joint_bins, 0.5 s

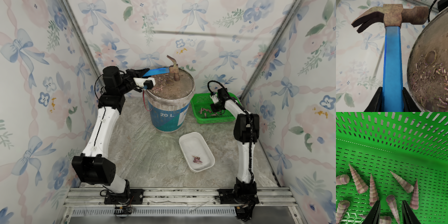R joints 1 139 117 -37 1 -19, 593 -297 51, 50 -1 -86, 29 -94 18, 30. L joints -3 89 97 -9 40 75, 449 171 479, 72 -69 -2, -20 -19 -96, 25. Camera -119 78 884, 63 -1 -78, 0 -100 1

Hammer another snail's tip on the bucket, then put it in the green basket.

134 99 144 69 124 121 82 128 128 128 128 128 128 0
